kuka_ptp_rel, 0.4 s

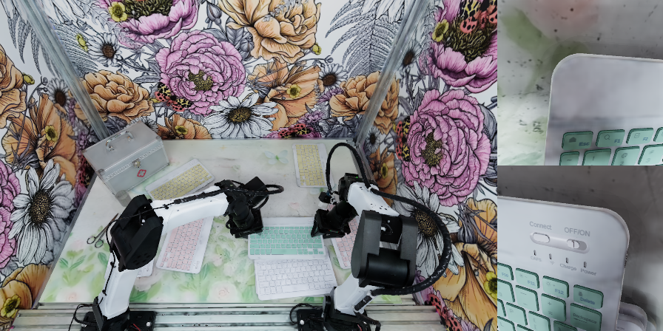R joints -12 92 59 -65 -20 -13, 242 -297 71, -5 36 -93, -3 -93 -36, 39. L joints -53 122 97 -52 11 -62, 251 -82 61, -2 -28 -96, 12 -95 27, 41. Camera -147 -66 877, 65 0 -76, -1 -100 0

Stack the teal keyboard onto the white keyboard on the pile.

R: PTP_REL {A1 -6.49, A2 -8.55, A3 -9.61, A4 -2.35, A5 1.08, A6 -7.33}
R: GRIP(39.7)
L: PTP_REL {A1 -6.44, A2 -3.88, A3 -7.27, A4 4.97, A5 -2.55, A6 -6.05}
L: GRIP(40.4)
